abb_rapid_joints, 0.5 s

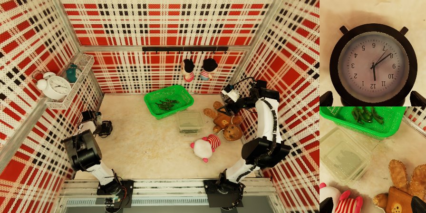R joints -20 97 109 -81 -36 -58, 372 -327 293, 46 48 -75, 71 -70 -1, 94. L joints 27 98 60 -28 8 17, 349 460 54, 41 5 -91, 14 -99 1, 94. Camera -118 59 880, 64 -1 -77, -1 -100 1
T_ROB_R: MoveAbsJ [-19.9,97.4,108.7,-81.1,-36.4,-57.8], vmax, fine, tool0;
T_ROB_R: g_MoveTo 94.0;
T_ROB_L: MoveAbsJ [26.9,98.3,59.7,-28.1,7.6,17.1], vmax, fine, tool0;
T_ROB_L: g_MoveTo 93.8;

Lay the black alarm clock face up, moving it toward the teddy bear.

T_ROB_R: g_MoveTo 95.0;
T_ROB_L: MoveAbsJ [26.4,103.7,57.6,-21.3,8.5,16.9], vmax, fine, tool0;
T_ROB_L: g_MoveTo 94.7;
